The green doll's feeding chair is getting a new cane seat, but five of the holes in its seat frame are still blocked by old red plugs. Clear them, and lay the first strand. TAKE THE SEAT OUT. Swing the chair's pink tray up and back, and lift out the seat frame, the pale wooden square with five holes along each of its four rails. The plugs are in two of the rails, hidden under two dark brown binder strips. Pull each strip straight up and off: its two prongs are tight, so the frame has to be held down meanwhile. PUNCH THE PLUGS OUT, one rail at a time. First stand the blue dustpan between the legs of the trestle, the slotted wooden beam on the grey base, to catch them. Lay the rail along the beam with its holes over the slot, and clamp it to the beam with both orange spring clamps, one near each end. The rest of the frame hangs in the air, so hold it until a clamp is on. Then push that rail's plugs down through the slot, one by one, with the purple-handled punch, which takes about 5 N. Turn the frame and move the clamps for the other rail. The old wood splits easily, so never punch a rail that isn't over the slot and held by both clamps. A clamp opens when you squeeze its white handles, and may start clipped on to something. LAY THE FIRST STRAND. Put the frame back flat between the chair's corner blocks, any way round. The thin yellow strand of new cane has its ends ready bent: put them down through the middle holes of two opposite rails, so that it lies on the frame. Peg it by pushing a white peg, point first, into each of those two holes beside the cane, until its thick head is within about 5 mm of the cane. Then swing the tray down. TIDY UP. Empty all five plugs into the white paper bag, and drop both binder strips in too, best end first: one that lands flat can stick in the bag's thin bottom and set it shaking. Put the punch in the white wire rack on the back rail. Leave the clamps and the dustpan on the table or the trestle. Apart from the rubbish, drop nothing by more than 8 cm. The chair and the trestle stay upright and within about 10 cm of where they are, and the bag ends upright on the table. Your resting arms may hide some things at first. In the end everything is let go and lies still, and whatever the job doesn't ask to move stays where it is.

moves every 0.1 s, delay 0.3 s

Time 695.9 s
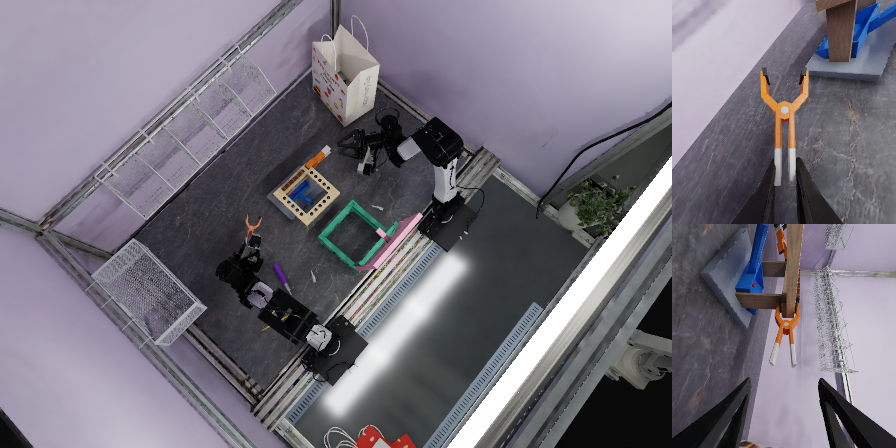C575 R501843412402512486489401495066 L428859331490542590580557483017

L508465517525522552490
L509466516525521552490
L507466515523518548490
L506466513521515544490
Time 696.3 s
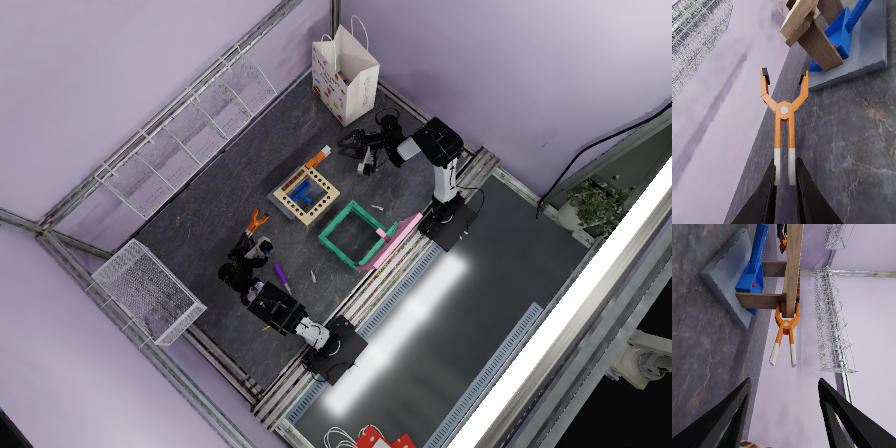C575 R501843412402512486489401495066 L428857335497521598552584483017

L507471508517511534490
L506477505513508525490
L505484502508505516490
L503488501506503511490
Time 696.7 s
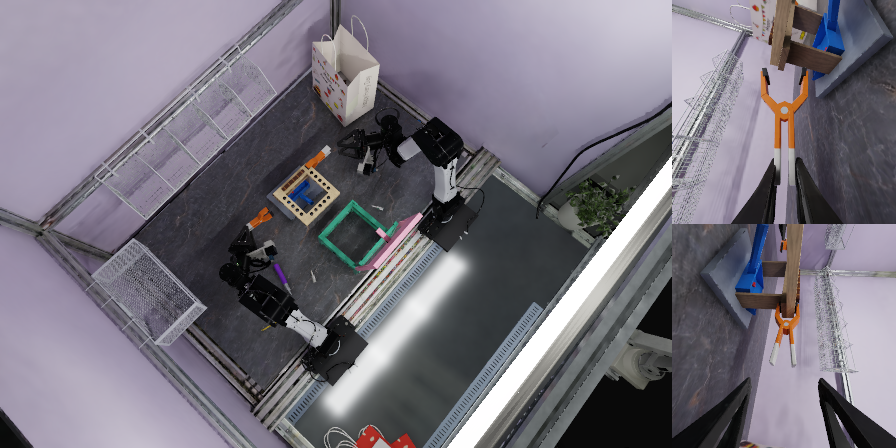C575 R501843412402512486489401495066 L427852340508504600515599495017

L502491500504501507490
L501492501503500506490
L500493501503500505490
L500495500502500503490
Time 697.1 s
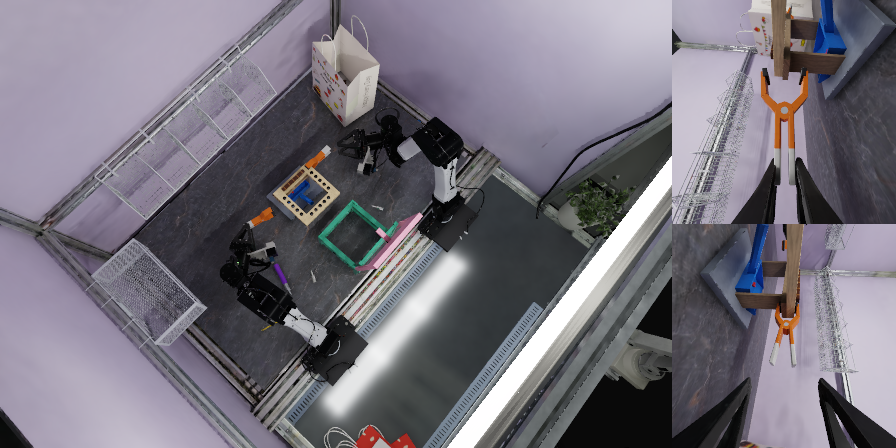C575 R501843412402512486489401495066 L428850340512500599505600500017

L499496500
L499498500
hold
hold
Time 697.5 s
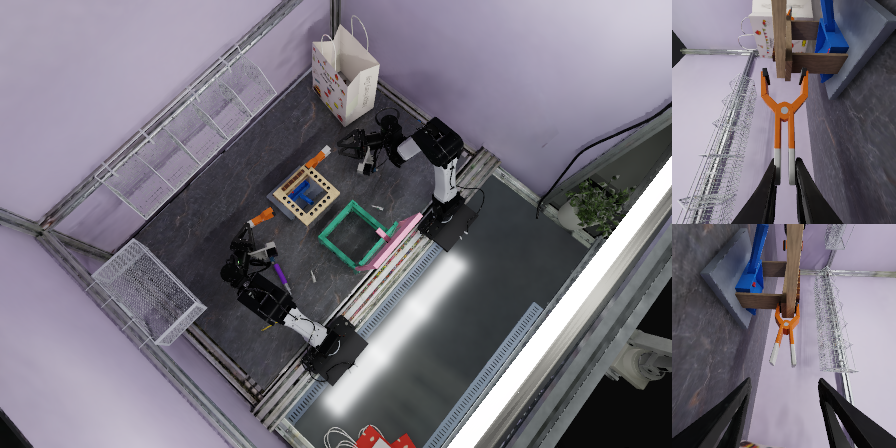C575 R501843412402512486489401495066 L428849341513498599501600502017

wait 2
L501499503500490500490
L502499506500481501490
L505498508500477501490
L504491509501476503490
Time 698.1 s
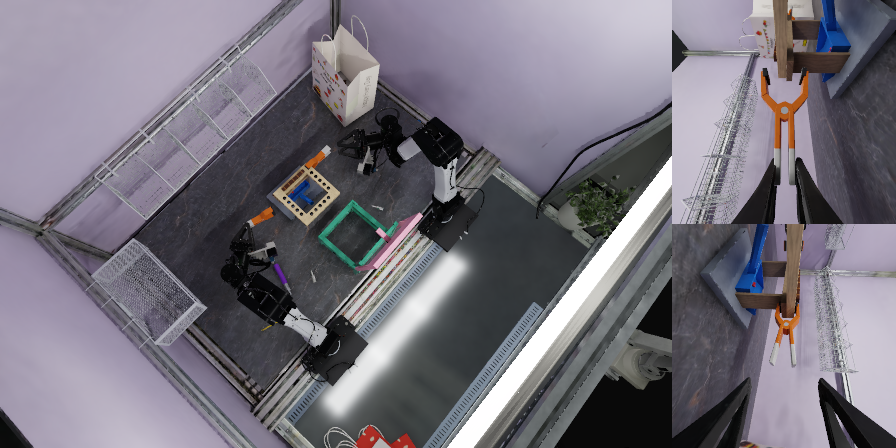C575 R501843412402512486489401495066 L428848341512498599501600502017

L498483508503480505490
L496483506503485505490
L494486502503490504490
L495488498502493503490
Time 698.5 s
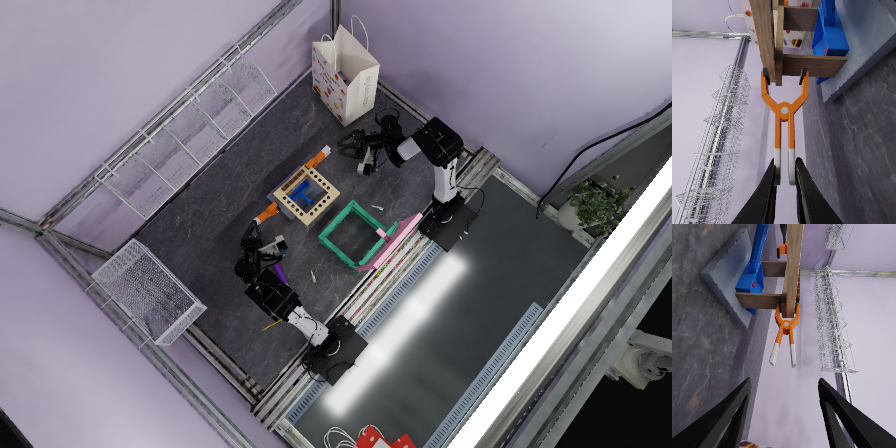C575 R501843412402512486489401495066 L434851345494501600502600499017

L496488497502495503490
L498488497502497503490
L500488497502497503490
L501488497502498503490
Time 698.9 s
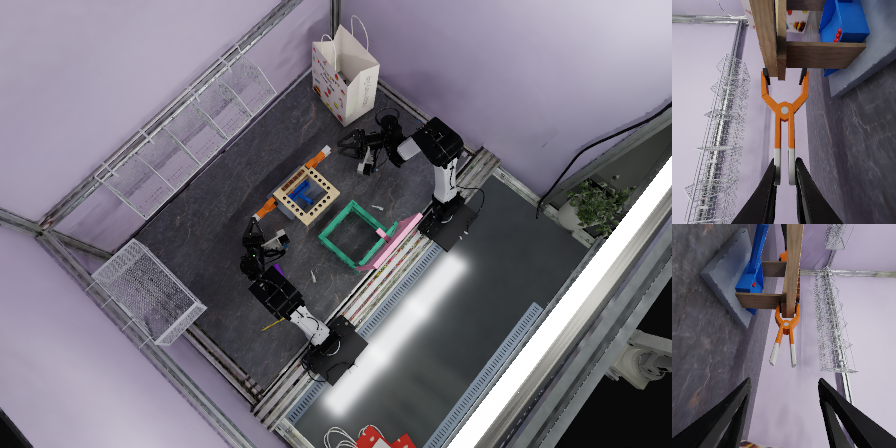C575 R501843412402512486489401495066 L432851346489500599501600500017

L501490498502498503490
L500493499
L500498499
hold
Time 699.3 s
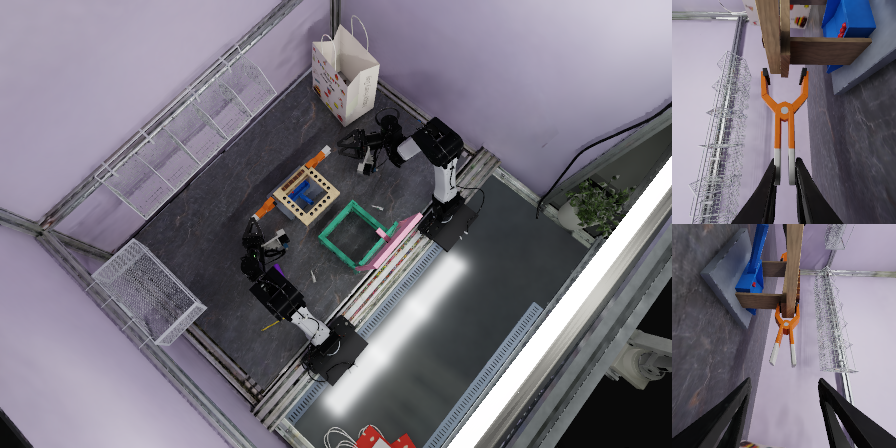C575 R501843412402512486489401495066 L432848346486499599499600501017

L502500501
L503500504
L505500505
L505500506
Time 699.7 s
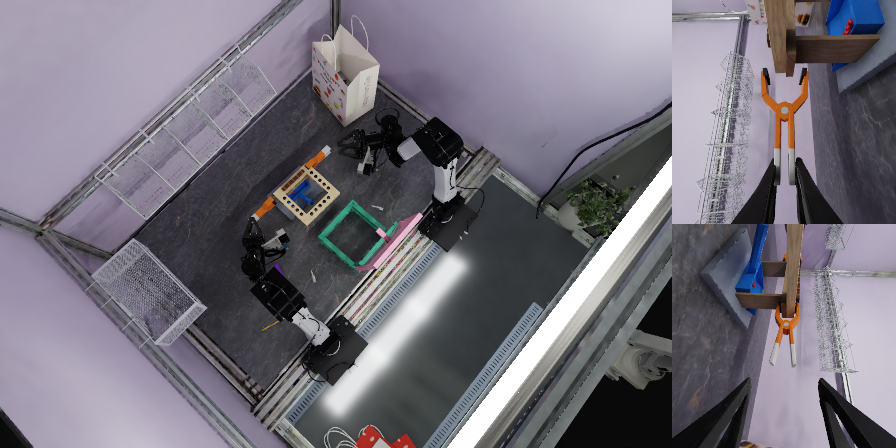C575 R501843412402512486489401495066 L432848345486498599498600501017

L505500506
L505499506
L503500504
L503500504
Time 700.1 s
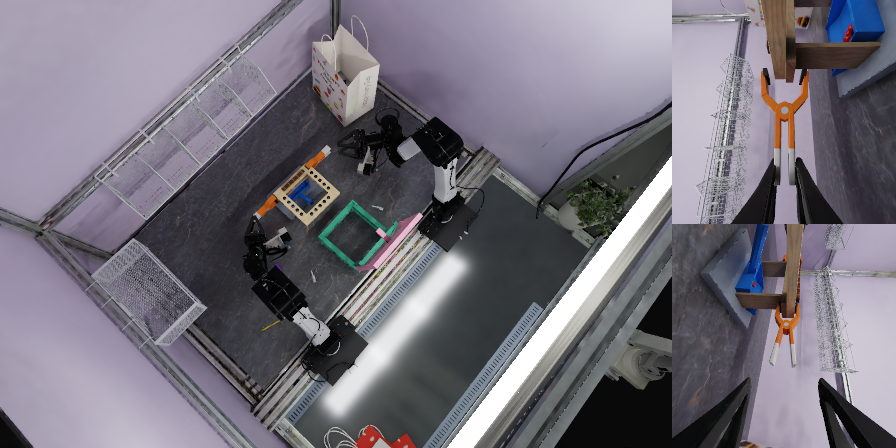C575 R501843412402512486489401495066 L434848347486498599498600501017

L503500505
L503500504
L502500503
hold
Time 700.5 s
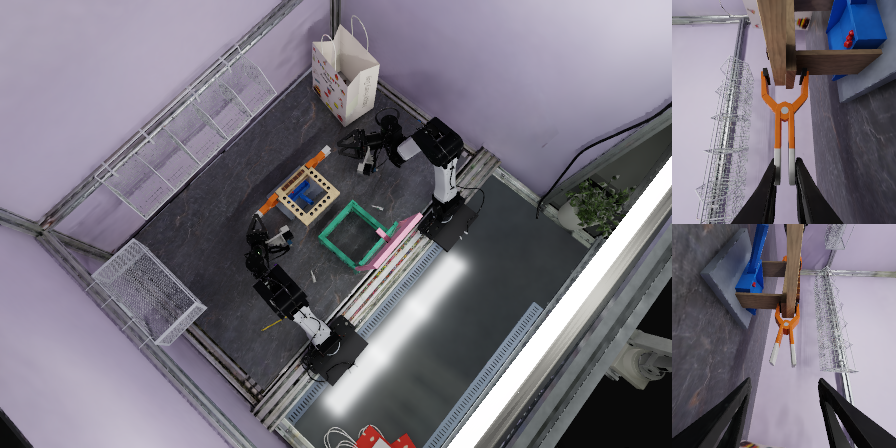C575 R501843412402512486489401495066 L436848348486498599498600501017

hold
hold
hold
R500489490494501493500 L499500500500500500514
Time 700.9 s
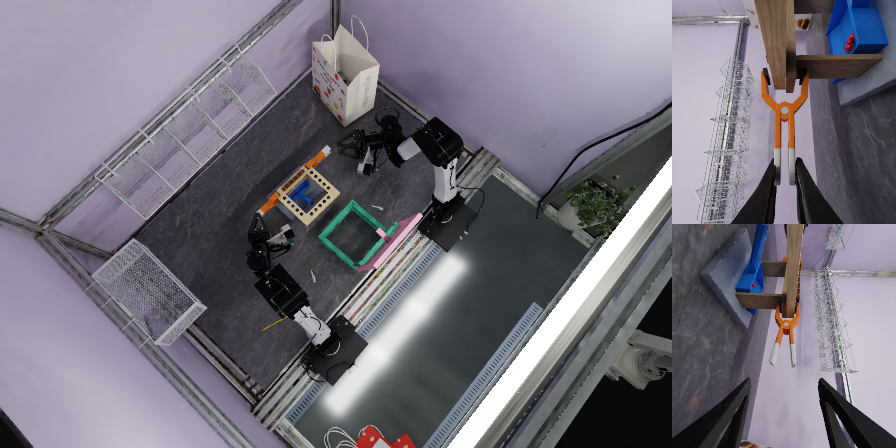C575 R501843412402512486489401495066 L436848349486498599498600501017

R501479480488501487500 L499499500500501500506
R504461467481503478487 L499500500500501500526
R505454457475504471487 L500500501500501500516
R502463455469505464485 L500500501500500499531
R501475457463507458491 L500500501500500499522
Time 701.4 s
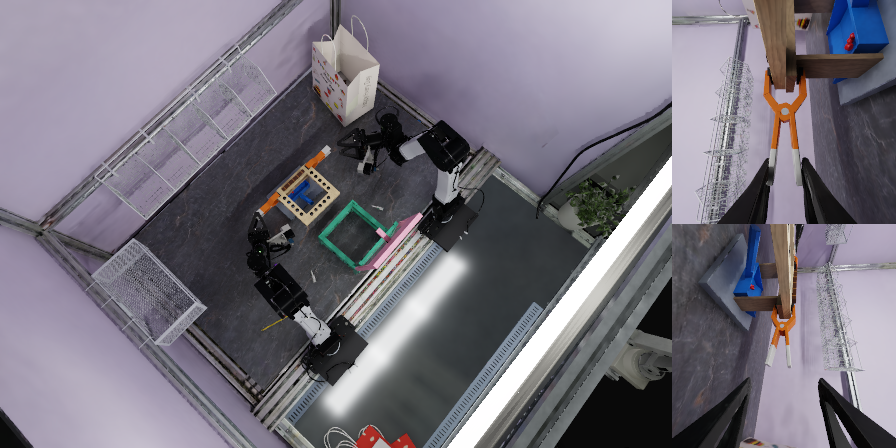C575 R501836409402518487482402503061 L436848349486498599498600502035

R494494459458508452489 L499500500500500499512
R489502461457509450493
R477515468459509451491
R468529475460510451495
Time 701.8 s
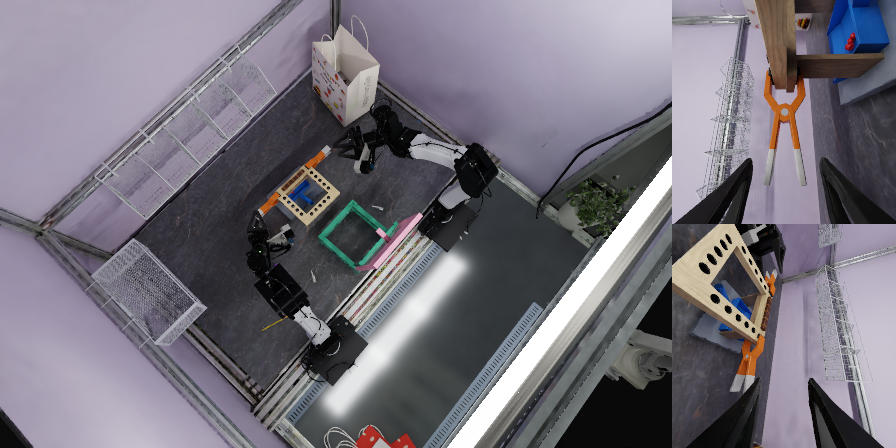C575 R497820397409538481458413526043 L436848349486498599498600502065

R460538481462509452494 L500500488497500499500
R456535484464509456500 L501500475495500499500
R464524485470508463495 L504501464491499494500
R474517484475506469500 L507506460488499490500
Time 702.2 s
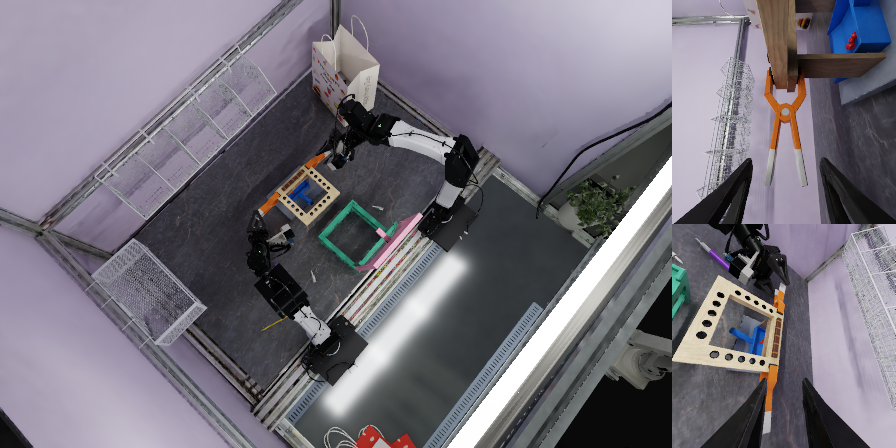C575 R479827391432565465430458558033 L436847348486498599498600501065

R490508483481504477500 L512513468484497478500
R498503484485503483500 L515521476481495466500
R508501485489501488500 L515529480479492457500
R508498486492500492500 L513536479477488451500
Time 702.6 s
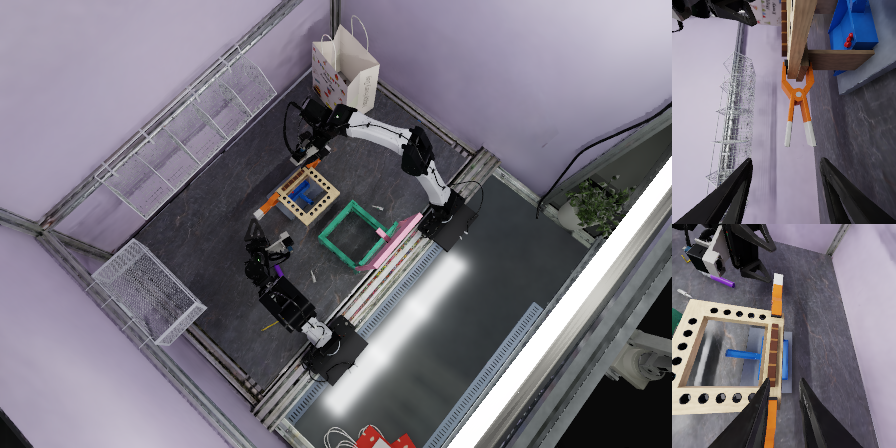C575 R467833390446571455427487568029 L436842338483504598503600496065

R506498487494499495500 L512543476474484448495
R504497489495498497500 L512542475473482448495
R502496490496498499500 L512537476472479450494
R501496490496498500500 L514534475472478451500
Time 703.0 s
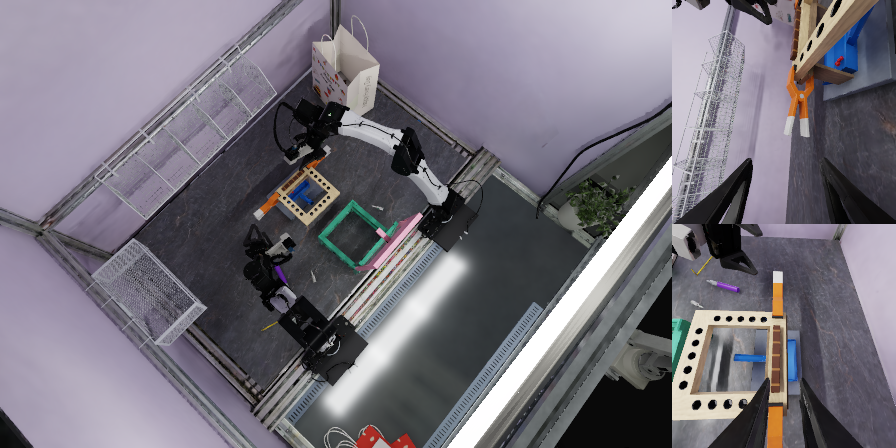C575 R469835389451573452429498570029 L440842332480526594538591483064

R501497491497498500500 L516535472470475453495
R500497493497498500500 L518536468469474454500
R500497496 L519534466468472457495
R500498499 L520532464467471459500
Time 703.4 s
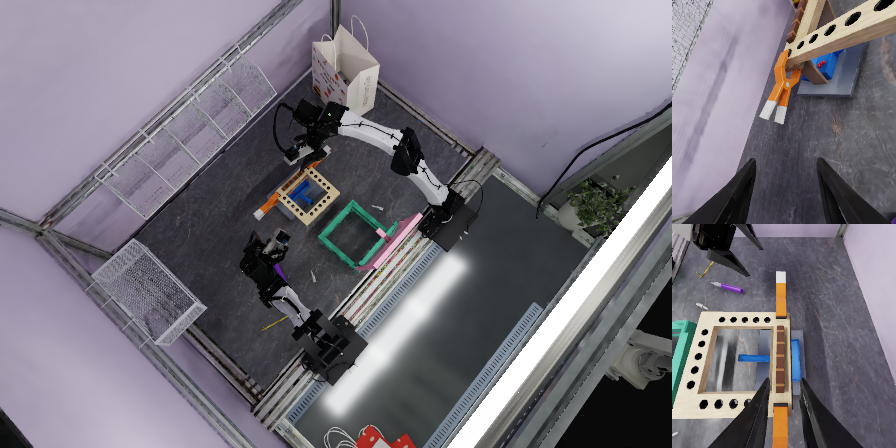C575 R470835387452572450428501570029 L443844328479554581575562478057

L520530464465470463495
L521533462463469464500
L522534460460468467495
L523532457459467470500
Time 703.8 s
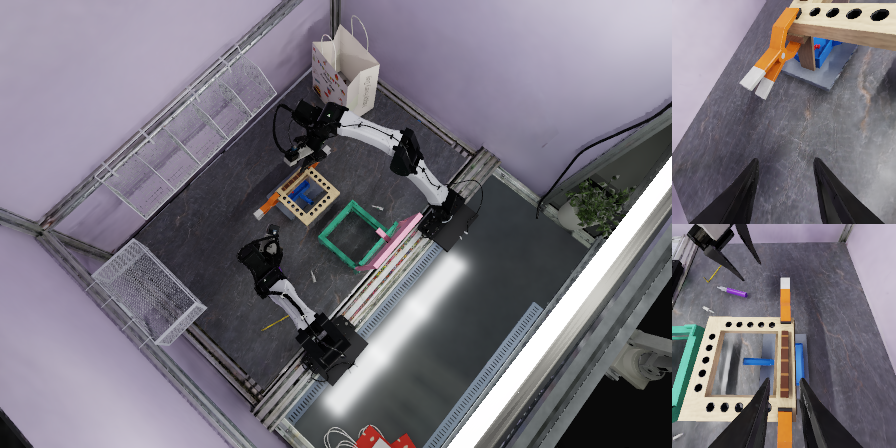C575 R470834386453571448428502569029 L446845324484579560595528489051

L523528455457466475495
L523524454456466479500
L521521456458470484495
L520518458461474487500
